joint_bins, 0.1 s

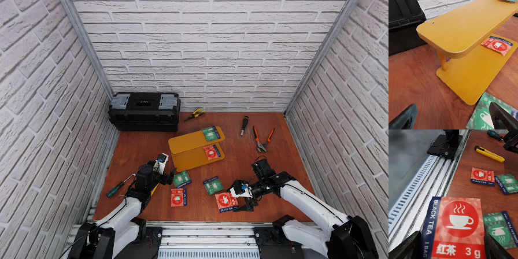R joints 25 63 35 -48 -54 -72, 120 -104 130, -19 80 -57, 97 23 -1, 77. L joints -13 59 12 20 10 9, 295 202 104, 81 -38 -44, -44 -89 -5, 89. Camera -115 62 931, 61 0 -79, 0 -100 0

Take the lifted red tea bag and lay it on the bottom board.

128 128 128 128 128 128 203 120 123 127 124 129 128 255
